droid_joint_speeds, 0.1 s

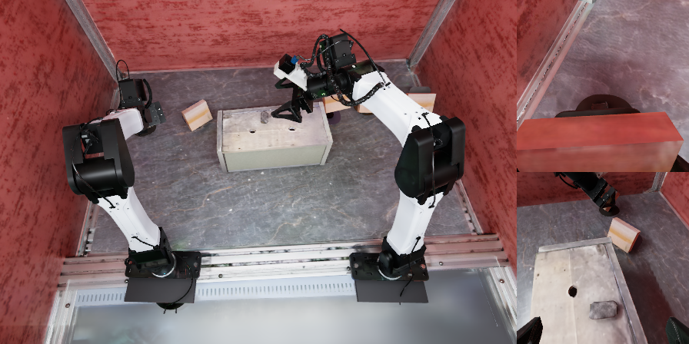R joints 22 110 97 -36 -50 -42, 398 -6 232, 10 86 -50, 99 -12 0, 94. L joints 12 107 65 -8 -15 -8, 453 439 76, 56 38 -74, 46 -88 -11, 95. Camera -138 35 845, 46 2 -89, 1 -100 -1

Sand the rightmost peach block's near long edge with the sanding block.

[0.00, 0.00, 0.00, 0.00, 0.00, 0.00, 0.00, -0.11, -0.53, -0.53, 0.23, -0.15, -0.04, 0.00]
